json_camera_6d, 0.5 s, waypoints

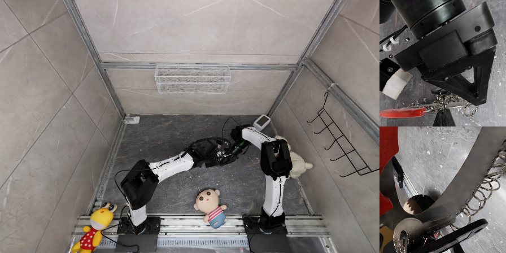R 181 210 870, -65 74 19, 54 28 79, 17. L 145 165 845, 55 16 82, 21 92 -32, 2. Camera 905, 1 -63 -78
{"right": {"position": [0.181, 0.210, 0.870], "rotation": [-0.535, -0.614, 0.580, 0.544, 0.276, 0.793], "gripper": 0.017}, "left": {"position": [0.145, 0.165, 0.845], "rotation": [0.807, -0.351, -0.475, 0.210, 0.922, -0.324], "gripper": 0.002}}

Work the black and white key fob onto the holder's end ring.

{"right": {"position": [0.177, 0.190, 0.866], "rotation": [-0.358, -0.806, 0.471, 0.515, 0.250, 0.820], "gripper": 0.017}, "left": {"position": [0.136, 0.198, 0.854], "rotation": [0.502, -0.864, -0.039, 0.704, 0.435, -0.562], "gripper": 0.000}}
